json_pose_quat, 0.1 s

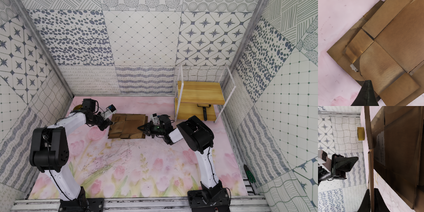R 387 30 68, 31 92 -26, -7 -25 -97, 3. L 425 206 85, 35 -47 -81, -81 -59 -1, 0. Camera -133 -28 888, 64 -7 -76, -7 -100 2
{"right": {"position": [0.387, 0.030, 0.068], "rotation": [0.600, -0.784, 0.124, -0.102], "gripper": 0.003}, "left": {"position": [0.425, 0.206, 0.085], "rotation": [0.136, 0.846, -0.433, 0.278], "gripper": 0.000}}

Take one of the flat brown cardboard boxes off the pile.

{"right": {"position": [0.385, 0.028, 0.068], "rotation": [0.595, -0.787, 0.127, -0.101], "gripper": 0.000}, "left": {"position": [0.422, 0.206, 0.084], "rotation": [0.141, 0.845, -0.434, 0.280]}}
